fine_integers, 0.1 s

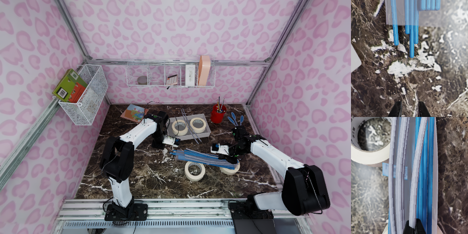R 245 -189 93, 8 45 -89, 99 -16 1, 2. L 312 138 99, -3 -14 -99, -98 19 0, 18. Camera -104 70 871, 64 -1 -77, -1 -100 0
24497,-18864,9284,-21240,-18117,-5296,212,31244,13831,9888,19258,-23308,1413,1798

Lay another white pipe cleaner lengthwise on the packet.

23523,-18552,9221,-20395,-18314,-5420,0,31254,13830,9905,19264,-23316,1429,1832
